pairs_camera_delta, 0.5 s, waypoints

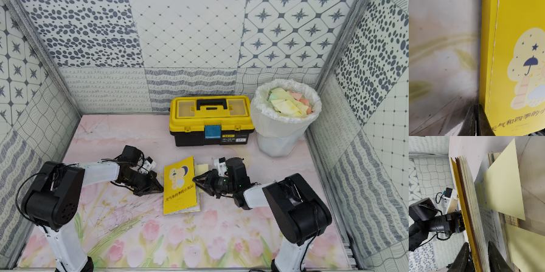R -26 173 906, -85 0 53, 37 70 61, 22. L -174 213 950, 64 45 63, 77 -45 -45, 0. Camera 884, 0 -63 -78

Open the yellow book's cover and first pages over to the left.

R: position x=-3 y=-8 z=-8 rotation rx=+0.5 ry=-1.1 rz=+0.2 grip=-1 | L: position x=-1 y=+3 z=+0 rotation rx=-0.9 ry=-0.3 rz=+0.6
